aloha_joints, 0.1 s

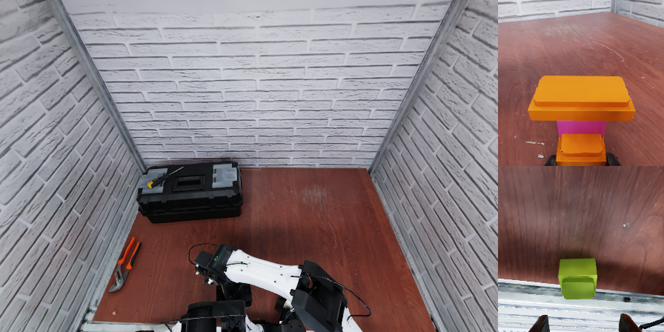R joints 66 125 103 -79 -12 52, 123 53 63, -28 -8 -96, 21 -98 2, 48. L joints -83 133 58 57 -57 -15, 197 -150 32, 89 -40 -20, -41 -91 -2, 30. Camera -53 -12 891, 69 4 -72, 3 -100 -3
[-1.450, 2.320, 1.012, 0.987, -0.995, -0.254, 0.34, 1.156, 2.180, 1.802, -1.374, -0.215, 0.913, 0.54]

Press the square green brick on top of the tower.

[-1.450, 2.320, 1.012, 0.987, -0.995, -0.254, 0.00, 1.166, 2.196, 1.802, -1.371, -0.238, 0.910, 0.54]
